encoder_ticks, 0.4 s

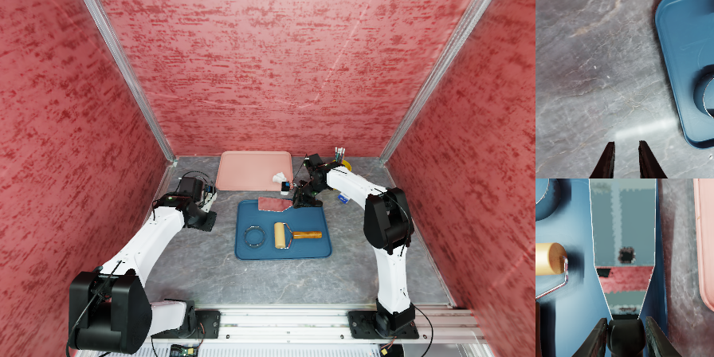R joints 21 127 102 -52 -26 -65, 416 -64 67, 3 46 -89, 100 -2 2, 31. L joints -3 80 57 -48 4 11, 296 271 118, 31 -9 -95, -27 -96 0, 20. Camera -52 59 797, 63 -1 -77, 0 -100 1
2291,3491,3210,1456,1755,1312,31,2009,2954,2694,1500,2096,2176,20

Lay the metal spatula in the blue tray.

2308,3523,3185,1486,1724,1304,0,2009,2953,2694,1500,2096,2176,19
